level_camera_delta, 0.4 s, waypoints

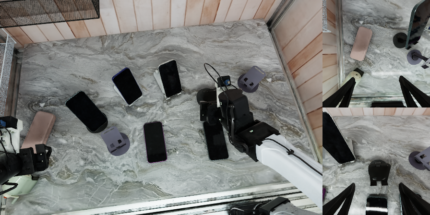R 183 673 253, -11 72 68, 99 2 15, 93. L -374 598 71, -6 91 41, 99 0 13, 93. Camera 771, -1 94 33, 100 1 0

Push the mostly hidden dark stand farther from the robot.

R499528542493504497501 L500500500500500500501
